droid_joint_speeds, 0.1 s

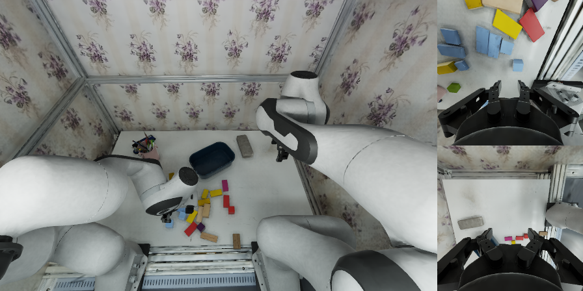R joints -1 -40 0 -154 -1 113 45, 328 -314 309, -3 -2 -100, -100 1 3, 85. L joints -18 -18 -40 -172 2 136 -15, 166 155 94, -2 42 -91, -100 -5 -1, 40. Camera -124 -66 895, 64 -2 -77, -2 -100 1

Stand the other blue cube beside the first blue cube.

[0.00, 0.00, 0.00, 0.00, 0.00, 0.00, 0.00, 0.00, -0.01, 0.28, -0.22, 0.02, 0.11, 0.16, -0.31, 0.53]
